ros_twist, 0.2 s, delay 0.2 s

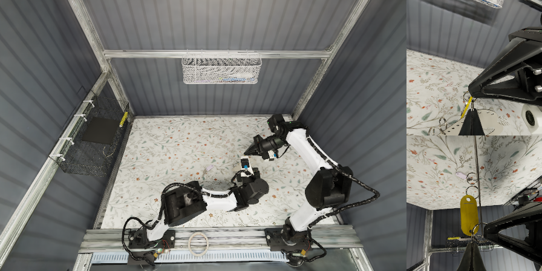R 318 -134 207, -3 75 -66, -100 3 7, 2. L 290 -129 185, 100 -7 -7, -4 -96 29, 2. Camera -104 78 900, 61 -1 -79, -2 -100 0

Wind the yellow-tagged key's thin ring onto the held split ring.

right_twist: {linear: {x: 0.001, y: -0.003, z: 0.001}, angular: {x: 0.00, y: 0.01, z: -0.03}}
right_gripper: {position: 0.000}
left_twist: {linear: {x: -0.001, y: 0.000, z: 0.011}, angular: {x: 0.14, y: -0.05, z: -0.17}}
left_gripper: {position: 0.000}
